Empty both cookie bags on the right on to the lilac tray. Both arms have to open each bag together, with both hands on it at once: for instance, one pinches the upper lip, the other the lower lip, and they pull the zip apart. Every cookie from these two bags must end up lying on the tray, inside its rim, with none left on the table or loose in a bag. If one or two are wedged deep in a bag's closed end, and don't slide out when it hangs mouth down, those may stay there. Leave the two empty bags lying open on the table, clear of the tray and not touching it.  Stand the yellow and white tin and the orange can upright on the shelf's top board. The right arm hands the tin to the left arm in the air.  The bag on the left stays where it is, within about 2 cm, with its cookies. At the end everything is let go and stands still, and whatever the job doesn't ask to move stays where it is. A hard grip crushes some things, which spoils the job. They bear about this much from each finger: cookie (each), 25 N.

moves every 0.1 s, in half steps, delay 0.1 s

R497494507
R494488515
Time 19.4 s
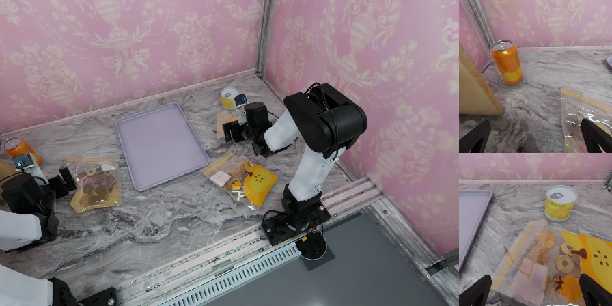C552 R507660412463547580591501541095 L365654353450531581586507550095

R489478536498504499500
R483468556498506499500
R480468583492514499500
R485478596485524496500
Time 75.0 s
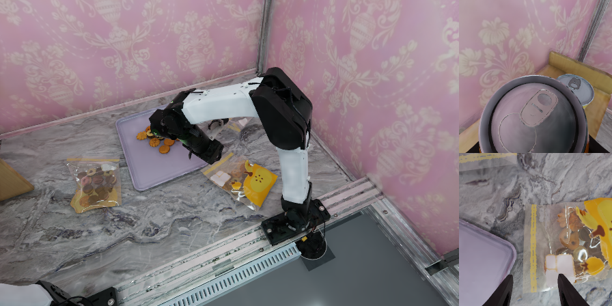C552 R489655372527591532578499438049 L344547301413535535538501593065

L501506498
L501508498
L501506498
L501504498
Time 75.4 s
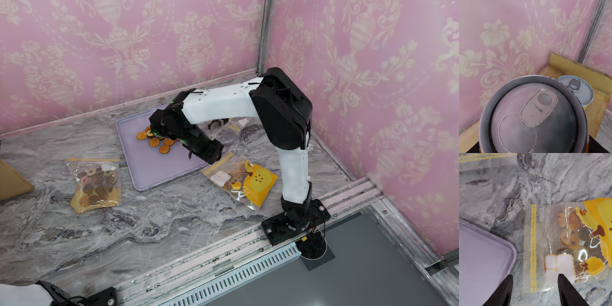C552 R489655372527591532578499438049 L344547301413534535538501593065

hold
hold
R501510503500500500471 L501512498
R503518503500500500471 L500520500
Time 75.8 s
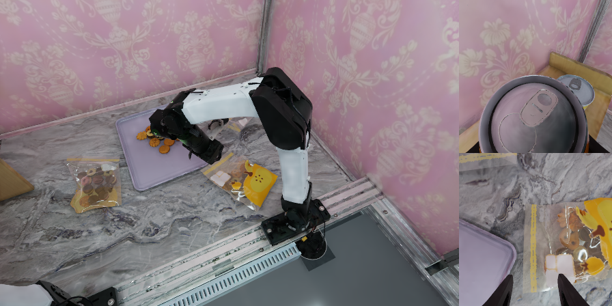C552 R489655372527591533578499438043 L344547301413535535537501593065

R507542509500500500485 L500536500
R513562514 L499540502
R509552515 L497524503
R507550520 L497510503505500504490
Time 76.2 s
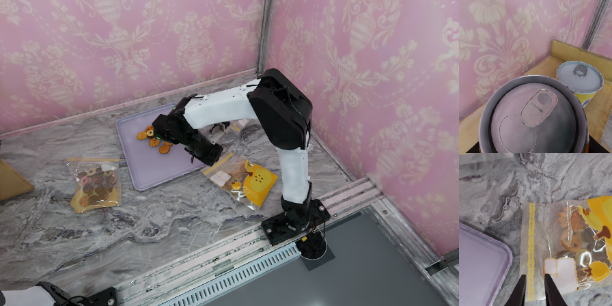C552 R490660371527591533579498438021 L345555300414538534537502593065

R505550524 L491496505506500507490
R510556522 L494504504505500504490
R510550517 L497506503
R508544517 L497502503
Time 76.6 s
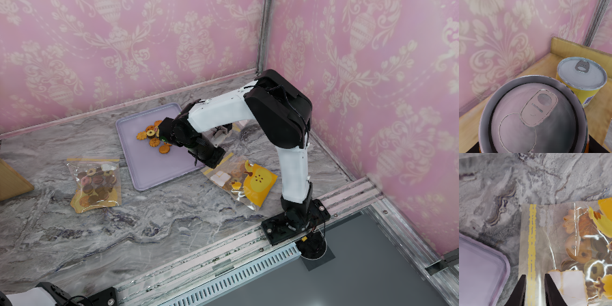C552 R491666374526591533578500438021 L344557300414537534537502593065

R509538515 L497498503
R511536515 L497498503
R510534513 L497500501
R510534513
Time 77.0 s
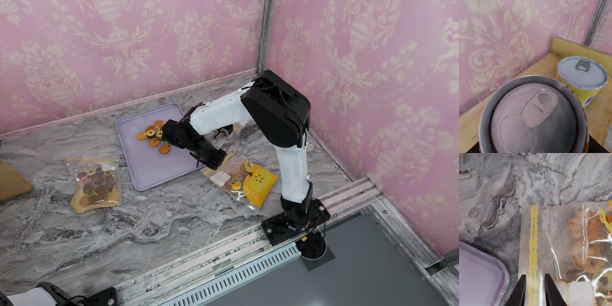C552 R491669375525591533579501438021 L344558301413536534537502593065

R511530511
R513528510
R513528510
R512526507
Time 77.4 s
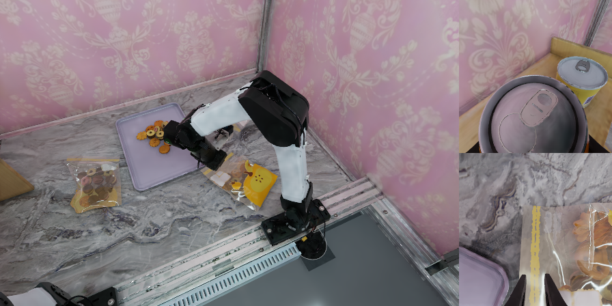C552 R492671376525591533579501438021 L344558301413536534537502593065

R513522506
R511520505
R511518505
R511518505
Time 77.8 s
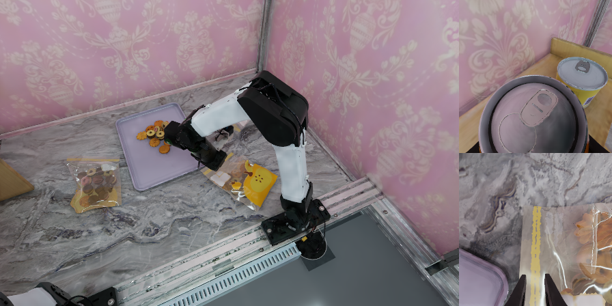C552 R492672376524591534579502438021 L344558301413536534537501593065

R512518503
R512514503
R508510501
R504506502
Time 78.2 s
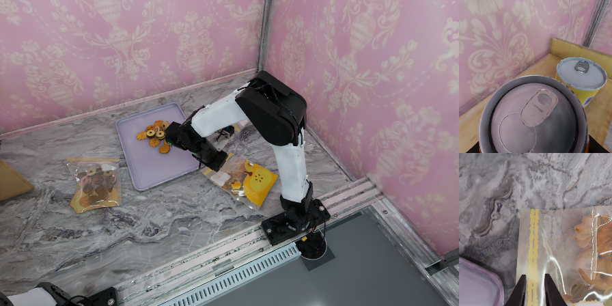C552 R493674377526591533579500438021 L344558301413536535538501593065

R500504500
hold
hold
hold
